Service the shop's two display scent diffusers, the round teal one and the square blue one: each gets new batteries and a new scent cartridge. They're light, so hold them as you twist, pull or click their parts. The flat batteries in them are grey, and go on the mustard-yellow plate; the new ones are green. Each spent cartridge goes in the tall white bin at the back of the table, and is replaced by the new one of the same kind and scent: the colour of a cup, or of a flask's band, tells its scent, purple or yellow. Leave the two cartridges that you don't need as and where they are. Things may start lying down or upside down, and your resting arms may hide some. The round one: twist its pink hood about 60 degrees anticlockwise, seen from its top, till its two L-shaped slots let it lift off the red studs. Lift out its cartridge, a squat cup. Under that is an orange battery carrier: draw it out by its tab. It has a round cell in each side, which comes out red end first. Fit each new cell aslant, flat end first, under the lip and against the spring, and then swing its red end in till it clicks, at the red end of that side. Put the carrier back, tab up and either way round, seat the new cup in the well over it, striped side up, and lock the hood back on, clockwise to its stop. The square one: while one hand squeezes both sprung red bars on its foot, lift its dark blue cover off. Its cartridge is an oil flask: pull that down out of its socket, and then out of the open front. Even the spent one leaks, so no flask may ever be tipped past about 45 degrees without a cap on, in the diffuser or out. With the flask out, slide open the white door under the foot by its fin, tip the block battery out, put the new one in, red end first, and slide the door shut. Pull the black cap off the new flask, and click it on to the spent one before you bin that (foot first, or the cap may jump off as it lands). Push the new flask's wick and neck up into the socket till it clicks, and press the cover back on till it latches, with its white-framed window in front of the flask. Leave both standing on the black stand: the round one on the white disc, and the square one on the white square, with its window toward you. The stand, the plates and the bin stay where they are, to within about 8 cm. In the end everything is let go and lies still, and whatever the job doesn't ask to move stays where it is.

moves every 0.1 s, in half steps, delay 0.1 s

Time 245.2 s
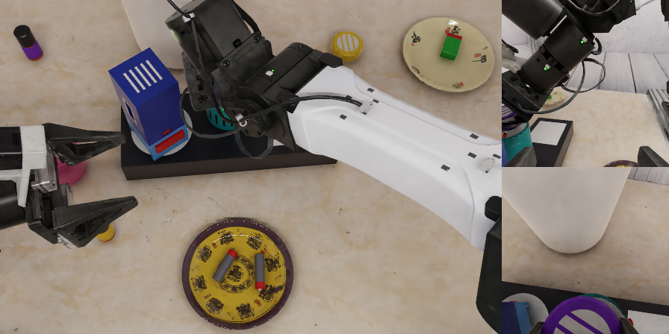C566 R490644357482570569597501525051 L468629310596492526526499403071

R512526496494500494490
R512526496494500494490
R512526496494500494490
R512526496493500496490
R513526494494500494490
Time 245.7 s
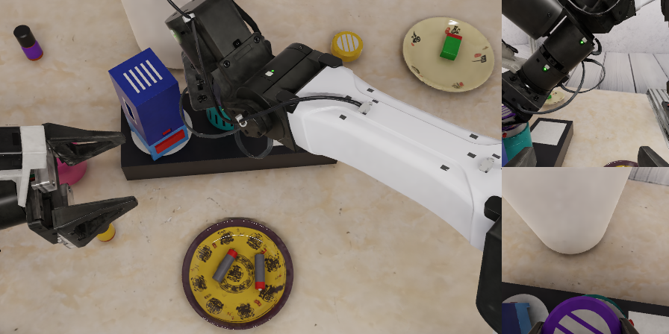C566 R490644357481570569597501525051 L468629310596492526526499403071

R513524494494500494490
R513526492492500493490
R516526490492500493490
R514526490492500493490
R514526490492500493490
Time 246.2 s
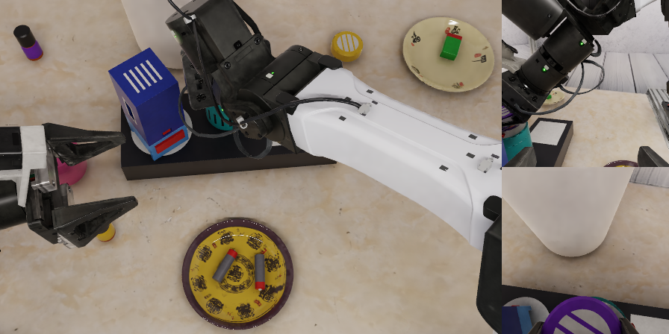C566 R490644357481569570597502525051 L468629310596492526526499403071

R514526490490500491490
R514526490490500491490
R516518484490500491490
R518510478490500491490
R519502473490500491490
R518494470492500493490
R518492472492500493490
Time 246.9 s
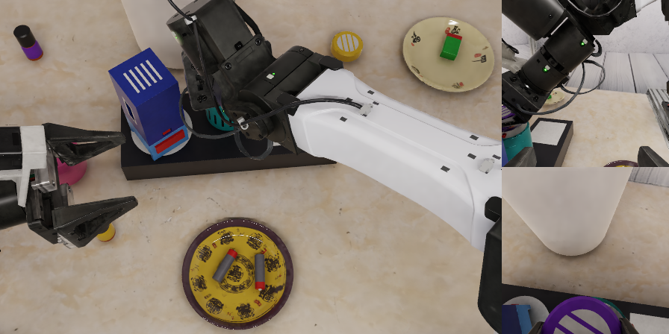C566 R490644357481569570597502524051 L468629310596492526526499403071

R518492472494500494490
R513492475494498494490
R511492478496498494490
R509492480496498494490
R509492480496498494490
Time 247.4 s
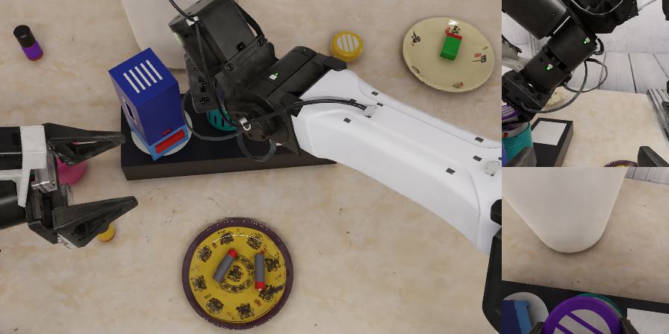C566 R491644356482570569597502524051 L468629310596492526526499403071

R508492482496498494490
R506492489
R501488496
R496488499
R495490503
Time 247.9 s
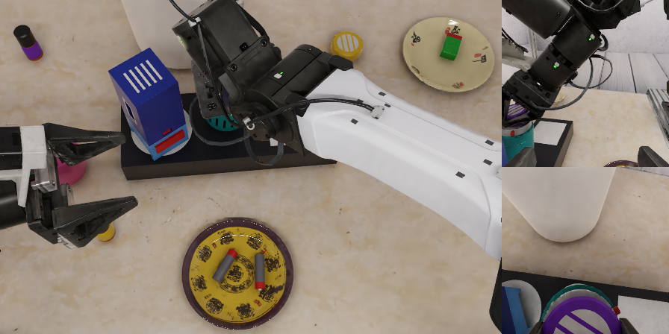C566 R494645353485573566597499524051 L468629310596492526526499403071

R492490504
R492490504
R492490504
R492490504
R492492504
R492490504
R494490504
R494490504
R494492504
R494492504
R494492504
R494492504
R494492504
R497494503
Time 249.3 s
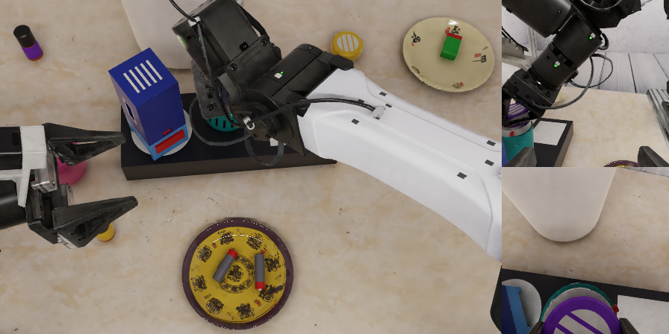C566 R494644353485573566597498524051 L468629310596492526526499403071

R497496503
R497496503
R497496503
R491494501503488505490
R487492502504474506490
R489492501504476506490
